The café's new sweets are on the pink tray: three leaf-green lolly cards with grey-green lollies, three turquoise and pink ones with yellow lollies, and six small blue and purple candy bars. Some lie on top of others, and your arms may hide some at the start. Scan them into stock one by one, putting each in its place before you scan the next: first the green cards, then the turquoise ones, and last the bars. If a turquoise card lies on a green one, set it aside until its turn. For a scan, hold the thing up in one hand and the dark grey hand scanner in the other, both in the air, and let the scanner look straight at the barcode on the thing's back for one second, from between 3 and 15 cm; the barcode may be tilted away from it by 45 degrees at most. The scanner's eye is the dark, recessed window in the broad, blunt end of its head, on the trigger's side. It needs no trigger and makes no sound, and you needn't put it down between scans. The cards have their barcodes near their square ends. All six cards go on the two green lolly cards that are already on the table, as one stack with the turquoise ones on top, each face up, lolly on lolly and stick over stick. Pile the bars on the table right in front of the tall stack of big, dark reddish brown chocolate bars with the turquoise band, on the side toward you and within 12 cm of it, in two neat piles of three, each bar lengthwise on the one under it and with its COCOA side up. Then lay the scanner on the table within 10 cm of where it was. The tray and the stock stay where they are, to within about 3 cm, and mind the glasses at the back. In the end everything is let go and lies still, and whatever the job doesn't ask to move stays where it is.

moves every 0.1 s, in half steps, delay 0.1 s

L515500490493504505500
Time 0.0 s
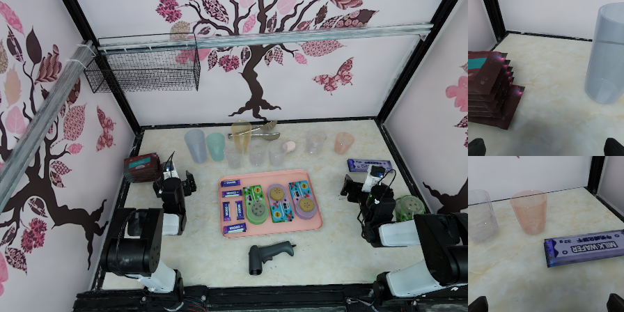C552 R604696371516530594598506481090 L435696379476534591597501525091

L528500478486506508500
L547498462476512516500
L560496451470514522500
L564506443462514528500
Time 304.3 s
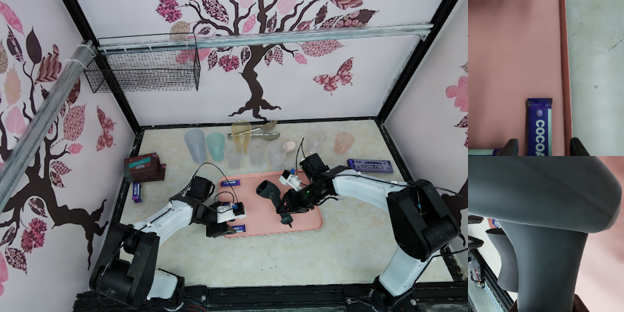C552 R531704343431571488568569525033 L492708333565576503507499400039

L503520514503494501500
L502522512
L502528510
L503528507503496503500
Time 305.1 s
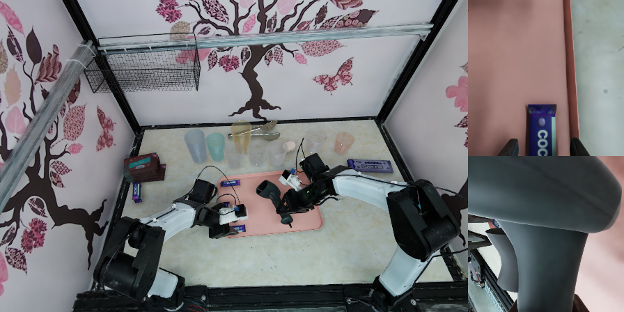C552 R531704343431571488568569525033 L493711334565575505507500400039

L496512506500496504500
L496514506500496504500
L496510506
L497508503
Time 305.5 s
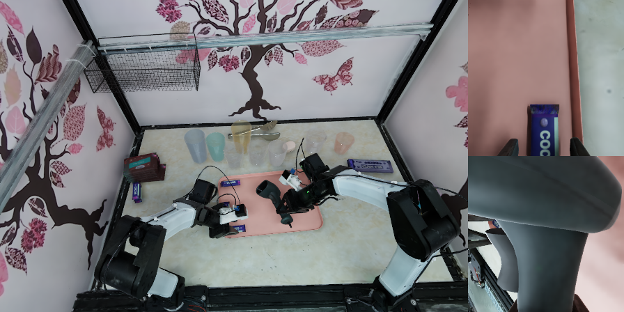C552 R531704343431571488568569525033 L493712335565576506508500400039

L499504503
hold
hold
hold
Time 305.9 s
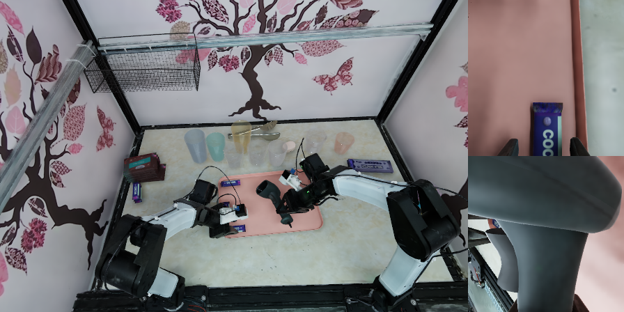C552 R531704343431571488568569525033 L492712335564577506509501400039

hold
L500506500498500501500
L500512500496498501500
L500510500
L500512500
L500512500496498501500
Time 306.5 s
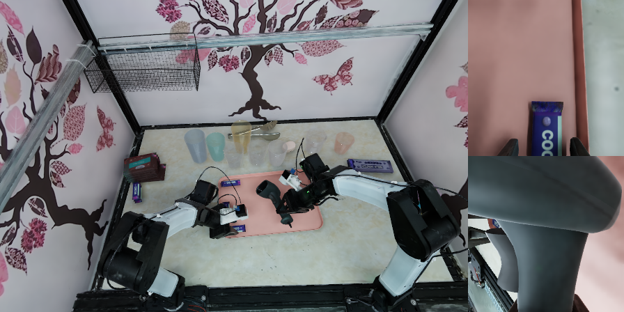C552 R531704343431571488568569525033 L492714335563577506510499400039

L500512500
L500506500
hold
hold
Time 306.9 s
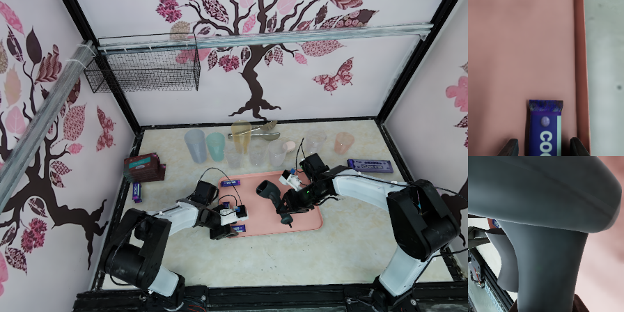C552 R531704343431571488568569525033 L492716335563578504510497401039

hold
L501498502501500497476
L501498502501500497476
L501498502501500497487
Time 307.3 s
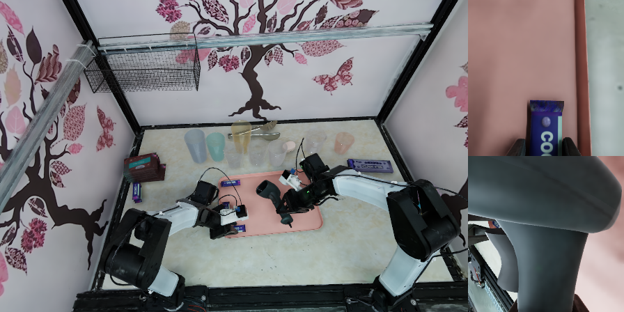C552 R531704343431571488568569525033 L492716335563578505511498401023

L500500500500500500493
L500500500500500500493
L500500500500500500493
L500486500
L500470500499500498490
L502452506497496493490
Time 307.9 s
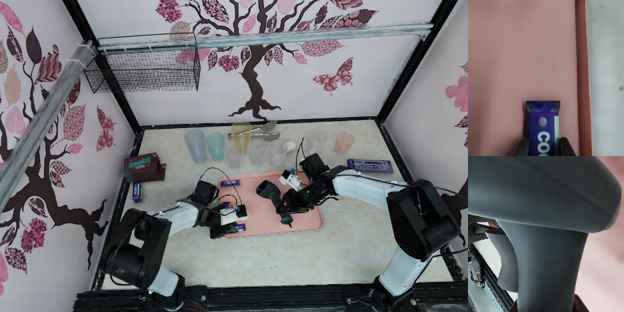C552 R531704343431571488568569525033 L492715335563578504511497401023

L507434517499492486490
L512426532497486475490
L515428537493480466490
L518434540488478459490
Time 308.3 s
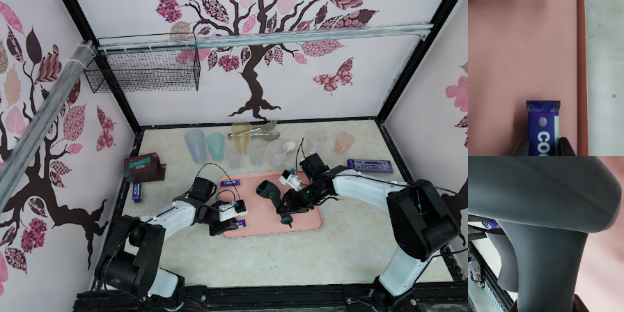C552 R531704343431571488568569525033 L493709337567574507516495401023

L522432545489476455490
L525428553492478452490
L526428556491478450490
L526430556490480448490
